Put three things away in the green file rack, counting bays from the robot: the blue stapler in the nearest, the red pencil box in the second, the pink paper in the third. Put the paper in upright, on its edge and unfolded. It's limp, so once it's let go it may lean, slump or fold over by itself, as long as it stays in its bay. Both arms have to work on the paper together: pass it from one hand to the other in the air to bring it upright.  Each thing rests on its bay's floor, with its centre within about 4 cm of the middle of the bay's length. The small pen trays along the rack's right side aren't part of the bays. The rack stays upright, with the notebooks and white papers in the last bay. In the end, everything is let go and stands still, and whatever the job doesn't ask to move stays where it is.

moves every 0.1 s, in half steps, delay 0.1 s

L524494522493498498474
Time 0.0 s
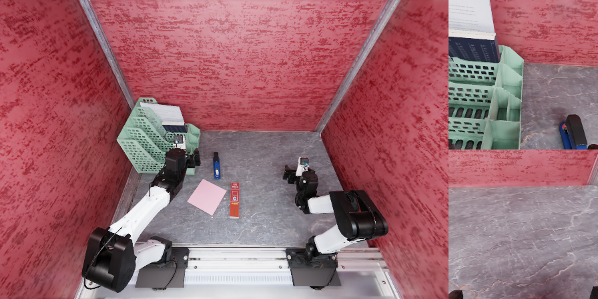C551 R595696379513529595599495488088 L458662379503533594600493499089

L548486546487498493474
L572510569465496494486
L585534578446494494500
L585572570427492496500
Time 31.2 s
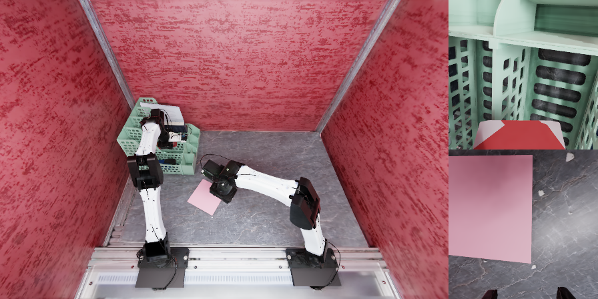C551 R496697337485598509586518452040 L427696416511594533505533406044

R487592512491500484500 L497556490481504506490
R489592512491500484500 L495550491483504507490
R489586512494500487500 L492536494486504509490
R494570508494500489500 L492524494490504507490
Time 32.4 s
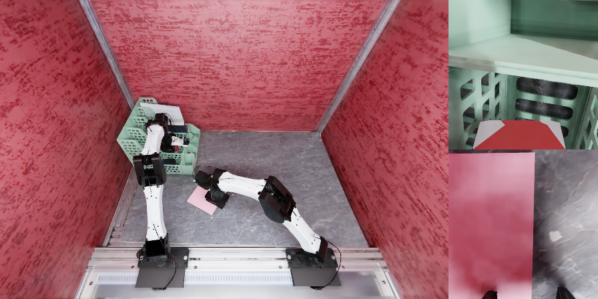C551 R493722339500600500587500451040 L428707415510597523503523403044

R505520503 L495504497
R505520503 L497502497
R505520503 L497502497
R505520503 L499502498
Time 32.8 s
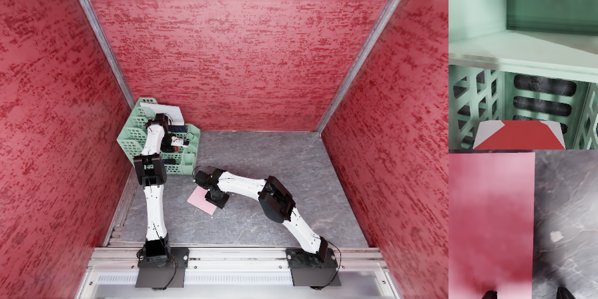C551 R493722339500600500587500451040 L427707415508597522501522402044

R505518503
R505518503
R506518500
R506518500
R506518500
R506518500
R506518500
R506518498
R506518498
R506512500
R506508500
R506508500499500496460 L499502498500500500514
R506508500499500498460 L499502498500500500509
R515510495498500492482 L501502497500500500507
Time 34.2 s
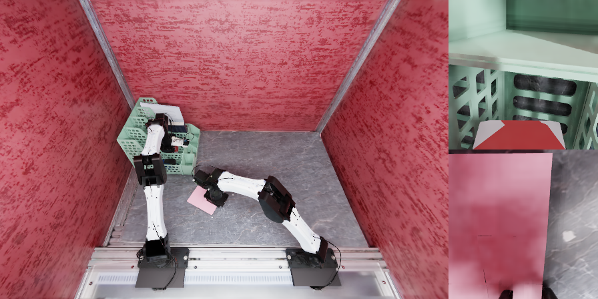C551 R492722340499600501587502451013 L427707416508597522501522403048

R515510493498500494492 L499504492
R515510493498500494492 L499504492
R515510495498500494492 L501504491
R513492496 L502494493
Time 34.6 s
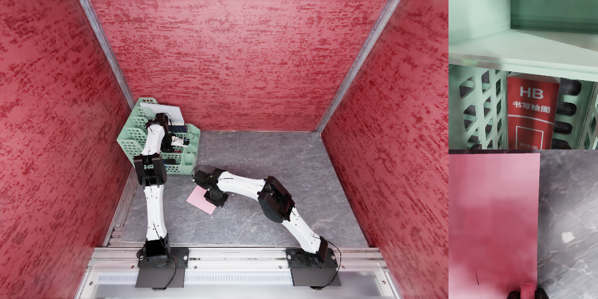C551 R492722340499600501587501451008 L427707416508597523500523403051

R511476496 L502486493499498496500
R506446498 L503474489499500496500
R503414501499502496492 L504464486500500494500
R500380506501504502492 L507456483499502492500
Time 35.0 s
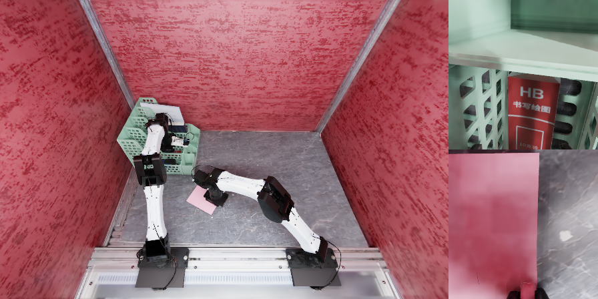C551 R492721340500600500587500451008 L427707416508597523500523403051

R501356508501506504492 L510450480501504489500
R513352508500508506492 L511440476503504489500
R526352511498512507492 L511434474505504488500
R554368510494516506492 L512424471508506485500
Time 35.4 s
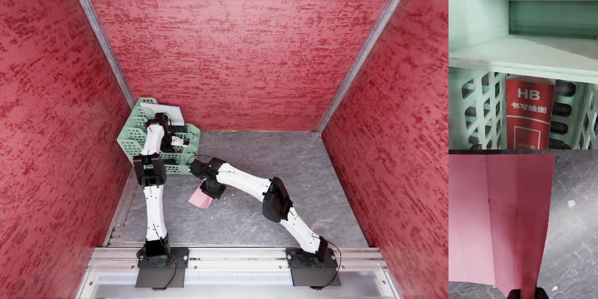C551 R488703343495600503587506450008 L428705415510597523500523403051

R569372512492520509492 L512420471509506482500
R587386510491524511492 L520406462513508475500
R596374512495526518492 L527392454518510469500
R602368512497526524492 L549372430522514455500
